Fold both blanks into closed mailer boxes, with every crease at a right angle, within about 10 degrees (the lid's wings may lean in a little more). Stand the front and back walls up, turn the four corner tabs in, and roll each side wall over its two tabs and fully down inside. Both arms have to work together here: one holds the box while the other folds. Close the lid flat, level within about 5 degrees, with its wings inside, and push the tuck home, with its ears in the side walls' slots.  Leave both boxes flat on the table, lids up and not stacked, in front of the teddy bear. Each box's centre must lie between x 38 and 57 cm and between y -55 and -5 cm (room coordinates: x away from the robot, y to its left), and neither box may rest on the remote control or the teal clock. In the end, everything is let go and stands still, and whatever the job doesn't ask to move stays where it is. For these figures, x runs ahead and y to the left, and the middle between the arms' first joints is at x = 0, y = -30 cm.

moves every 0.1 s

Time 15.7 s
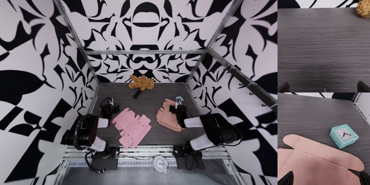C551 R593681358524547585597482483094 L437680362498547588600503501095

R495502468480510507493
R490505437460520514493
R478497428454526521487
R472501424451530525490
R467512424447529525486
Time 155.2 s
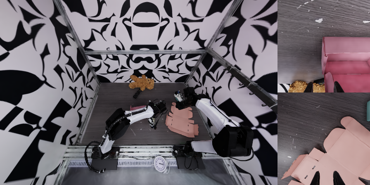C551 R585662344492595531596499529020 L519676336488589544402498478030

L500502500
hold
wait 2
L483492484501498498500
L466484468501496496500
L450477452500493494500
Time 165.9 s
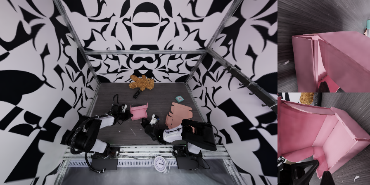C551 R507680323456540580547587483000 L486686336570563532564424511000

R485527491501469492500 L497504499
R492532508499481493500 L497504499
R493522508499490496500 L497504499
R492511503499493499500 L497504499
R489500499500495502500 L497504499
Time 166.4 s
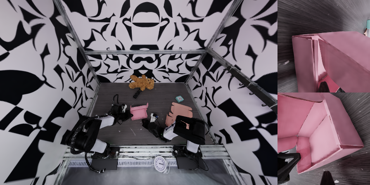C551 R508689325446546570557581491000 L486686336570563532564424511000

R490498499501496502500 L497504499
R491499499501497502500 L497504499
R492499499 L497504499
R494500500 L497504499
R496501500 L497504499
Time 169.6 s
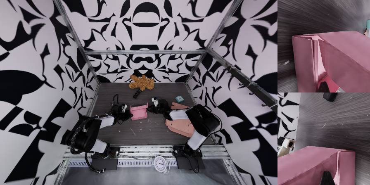C551 R517679349420548537556581516000 L486686336570563532564424511000

L498504499
L498504499
L497504499
L497504499
R498499500 L497504499
R496499499 L497504499
R497499499 L497504499
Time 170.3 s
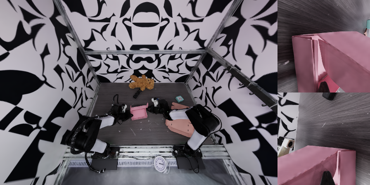C551 R516679348420548536556582515000 L486686336570563532564424511000

R498499500 L497504499
R512496499501505500500 L498504499
R525493497502510500500 L497504499
R532491484503521502500 L494498489496502502500
R533485473506530504500 L491493479493505503500
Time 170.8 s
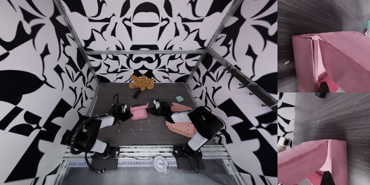C551 R520681345423550539558581509000 L486686336570563532564424511000

R513485465508535507500 L477489475489511502500
R491486462509535510500 L465485476486516499500
R476498470508531509500 L463484500481520496500
R474509481507529508500 L471482517477524494500
R477516498504525504500 L493486537475526495500
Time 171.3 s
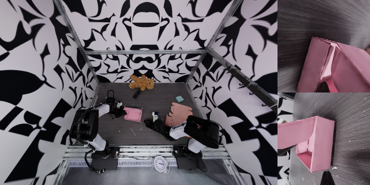C551 R511688320436550559560580497000 L470685342567574509572432517000

R477512508504521503500 L506489543474524496500
R480494516505514505500 L531493537477520498500
R487490516505509505500 L548498530479516500500
R498493514503506503500 L562501512485512501500
R502496512502504501500 L566504503490509501500
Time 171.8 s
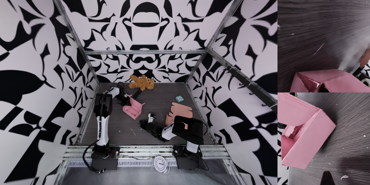C551 R502690322441547566557582493000 L483688362563575479578438511000

R504497513502504501500 L550503486491504499500
R503497514502503501500 L535498482494501497500
R504498515502503500500 L518496483495499496500
R503498515 L509493486496498496500
R502496515 L505491488495498497500
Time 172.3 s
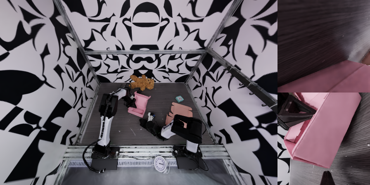C551 R502689326442546567556583492000 L494691358561575475579439508000

R503497515 L503490487494498497500
R504499511 L503490488494498497500
R505501507 L502490488494498497500
R505502504 L502490488493498497500
R505501504 L502490488493498497500
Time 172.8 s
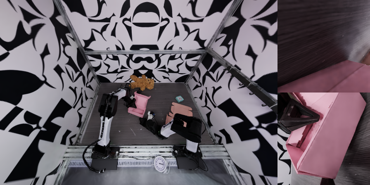C551 R502689328442545567555583492000 L494691358561575475579439507000

R505501505 L502490488493498497500
R505501505 L502490488493498497500
R504501504 L502490489494498498500
R503500502 L502490490494498498500
R502499501 L501491492495498498500
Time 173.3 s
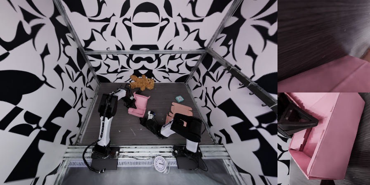C551 R502689329442545568556582493000 L494690355562574473578439511000

R502499501 L502492496497499498500
R502499501 L502493500
L503493503
L503494505503500498500
L503494506504500497500
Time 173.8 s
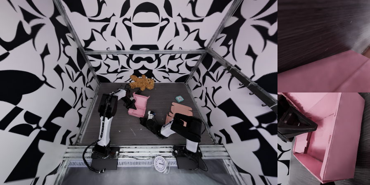C551 R502689329442545568557582493000 L494690353561573470579440515000

L503494506504500497500
L503495506504500498500
L503495505504501498500
L502496504503500499500
L501498503
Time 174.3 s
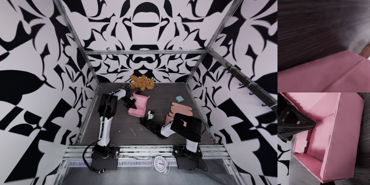C551 R503689329443546568557582493000 L494689354563573472578439514000

L501499502
hold
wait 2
L497496498499501500500
L495492497498501500500
R504498496500501500500 L491486496
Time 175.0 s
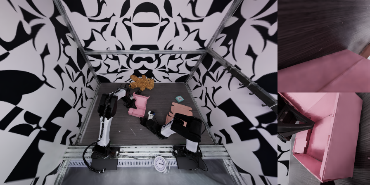C551 R503689329443546568557582493000 L494688354563573472578438513000

R509497492 L488480497498502500500
R513493486499501498500 L482474500
R514487484498501498500 L477471502
R513480485496502496500 L473473501503503499500
R515480486494503493500 L472475501505506499500
